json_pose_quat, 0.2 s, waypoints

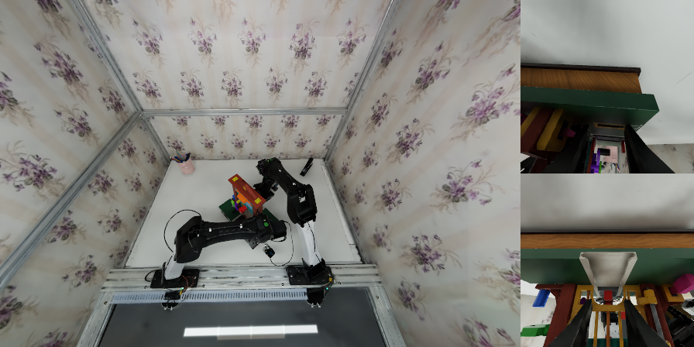R 327 -69 111, -32 37 -87, -76 -65 0, 36. L 171 -43 76, 35 21 -91, -65 75 -8, 40. Camera -128 -71 883, 65 -1 -76, -2 -100 0
{"right": {"position": [0.327, -0.069, 0.111], "rotation": [0.104, -0.879, 0.404, 0.229], "gripper": 0.036}, "left": {"position": [0.171, -0.043, 0.076], "rotation": [0.206, -0.348, 0.914, 0.037], "gripper": 0.040}}

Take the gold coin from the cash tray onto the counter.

{"right": {"position": [0.326, -0.070, 0.111], "rotation": [0.103, -0.878, 0.408, 0.227]}, "left": {"position": [0.168, -0.040, 0.084], "rotation": [0.208, -0.345, 0.915, 0.037], "gripper": 0.039}}
